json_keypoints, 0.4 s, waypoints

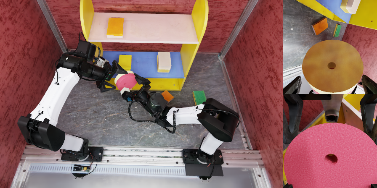R 285 70 262, 77 63 12, 33 -55 77, 81. L 262 117 303, 17 -75 -64, 31 -57 76, 91. Camera -191 22 923, 53 -1 -85, 2 -100 2
{"right": {"points": [193.3, -5.4, 246.7, 268.9, 97.9, 222.7, 301.8, 42.4, 300.4]}, "left": {"points": [242.0, 207.0, 379.4, 279.5, 84.9, 345.2, 245.4, 148.4, 260.9]}}

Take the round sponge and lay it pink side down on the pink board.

{"right": {"points": [193.1, -5.7, 246.1, 269.0, 96.9, 222.1, 301.5, 42.9, 298.6]}, "left": {"points": [249.7, 197.4, 371.4, 290.5, 76.2, 337.4, 255.2, 139.1, 252.7]}}
